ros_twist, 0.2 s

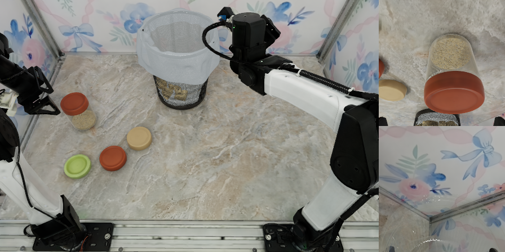R 489 -194 299, 91 -38 -17, -7 -55 83, 78. L 344 406 162, 17 -30 -94, 87 49 0, 93. Camera -121 -1 714, 56 0 -83, 1 -100 0

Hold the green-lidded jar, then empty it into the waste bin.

right_twist: {linear: {x: -0.038, y: -0.204, z: -0.170}, angular: {x: 0.59, y: -0.39, z: -0.56}}
right_gripper: {position: 0.062}
left_twist: {linear: {x: 0.041, y: -0.006, z: -0.009}, angular: {x: -0.01, y: -0.03, z: -0.08}}
left_gripper: {position: 0.094}
